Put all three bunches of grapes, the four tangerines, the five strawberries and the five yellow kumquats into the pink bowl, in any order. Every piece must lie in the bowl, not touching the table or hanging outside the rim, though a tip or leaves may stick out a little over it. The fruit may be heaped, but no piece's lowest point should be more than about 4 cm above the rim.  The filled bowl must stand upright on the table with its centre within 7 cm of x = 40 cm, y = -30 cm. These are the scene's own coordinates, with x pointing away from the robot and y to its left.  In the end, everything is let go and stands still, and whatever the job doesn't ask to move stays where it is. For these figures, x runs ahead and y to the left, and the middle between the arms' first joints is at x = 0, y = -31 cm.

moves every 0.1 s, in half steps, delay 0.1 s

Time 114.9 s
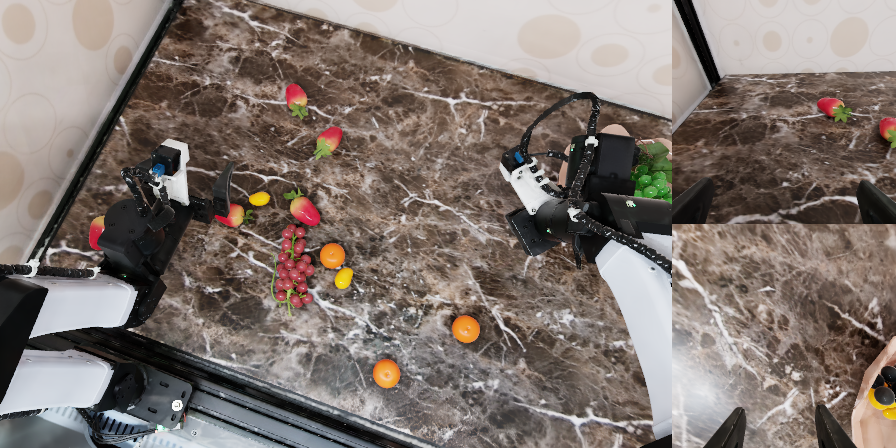C574 R577666297502595530584482551049 L450659323526524594596506472094

R401484480504488509500
R402484482504486509500
R404482483506488510506
R405482482505488512506
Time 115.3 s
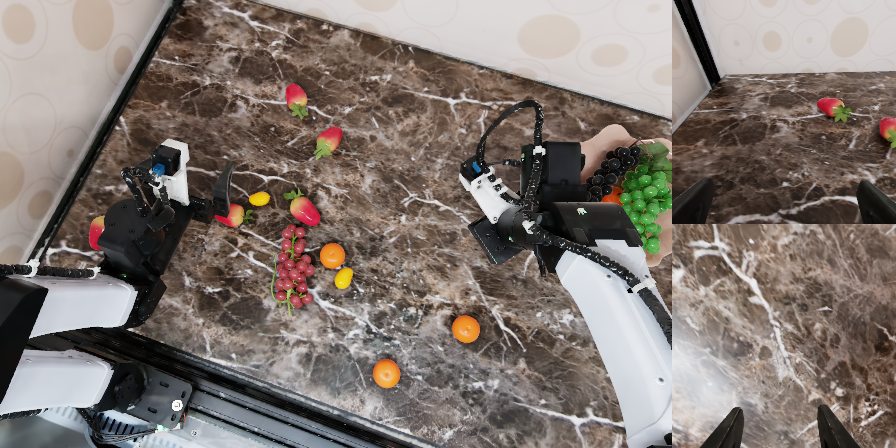C574 R563667294497596528581485557052 L450659323526524594596506472094

R405482482503488511506
R404480483505488512500
R403480481503488511500
R404482479503488511500
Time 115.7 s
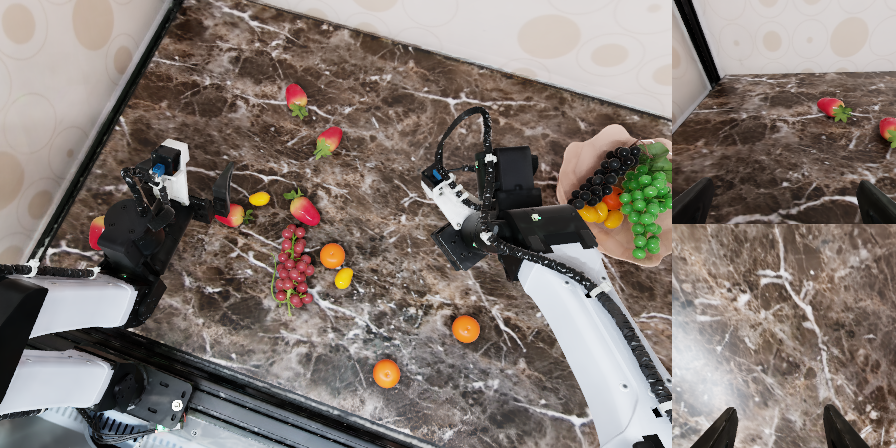C574 R549668292492596527577489563059 L450659323526524594596506472094

R404482479502488513500
R404482479500488512500
R404482479500488512500
R403480481500488512500
